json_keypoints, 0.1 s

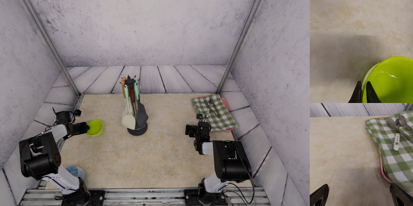R 388 -317 68, 87 -5 -50, -5 -100 1, 89. L 384 380 61, 58 -21 -79, 2 -96 27, 6. Camera -148 -54 891, 67 0 -74, -1 -100 0
{"right": {"points": [283.8, -310.8, 127.3, 390.7, -262.5, 67.1, 384.8, -371.6, 68.2]}, "left": {"points": [314.7, 405.3, 155.6, 384.4, 367.1, 64.7, 384.0, 392.2, 57.6]}}

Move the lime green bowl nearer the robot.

{"right": {"points": [283.8, -310.8, 127.4, 390.7, -262.5, 67.2, 384.8, -371.5, 68.3]}, "left": {"points": [270.3, 411.7, 173.2, 340.0, 375.7, 81.9, 339.9, 394.9, 76.4]}}
